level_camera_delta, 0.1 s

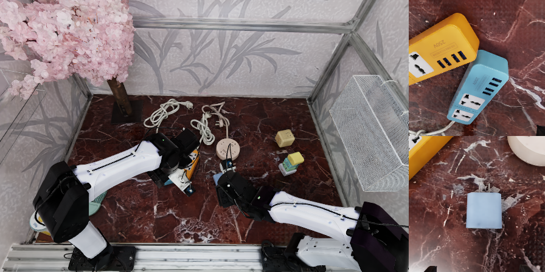R 96 773 315, -24 79 56, 94 3 35, 60. L -103 734 363, -10 95 29, -75 12 -65, 92. Camera 854, 2 82 57, 100 -2 0

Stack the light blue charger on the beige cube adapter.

R499502507506503498501 L502501500500500497501
